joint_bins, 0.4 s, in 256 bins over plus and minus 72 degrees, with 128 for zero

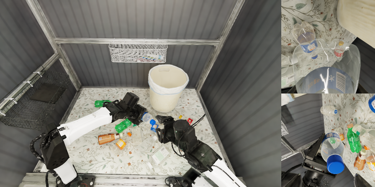R joints 35 42 43 -27 2 108, 234 -141 257, 74 50 -44, -51 1 -86, 66. L joints -45 103 88 -32 12 -99, 320 -69 190, 31 -61 -73, 65 -43 63, 57. Camera -62 -59 809, 68 2 -74, 2 -100 -1

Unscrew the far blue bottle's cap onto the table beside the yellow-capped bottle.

128 128 127 129 128 128 183 128 128 129 128 128 128 44
